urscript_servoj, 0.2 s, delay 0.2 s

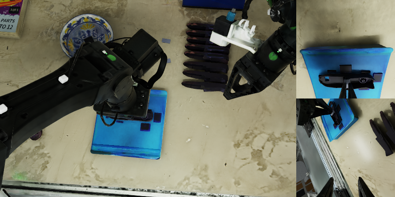R joints 15 105 83 -82 -38 -35, 255 -130 139, -34 56 -76, 59 -51 -63, 39. L joints -42 101 69 -54 2 -34, 238 77 55, 1 -8 -100, -15 -99 7, 0. Camera 3 2 860, 31 4 -95, 1 -100 -4
servoj([0.2664, 1.8240, 1.4523, -1.4267, -0.6637, -0.6168]) # right
rq_move(146) # right
servoj([-0.7396, 1.7670, 1.2061, -0.9378, 0.0373, -0.5961]) # left
rq_move(255) # left

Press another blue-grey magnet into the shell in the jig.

rq_move(149) # right
servoj([-0.7396, 1.7756, 1.1989, -0.9303, 0.0364, -0.5963]) # left
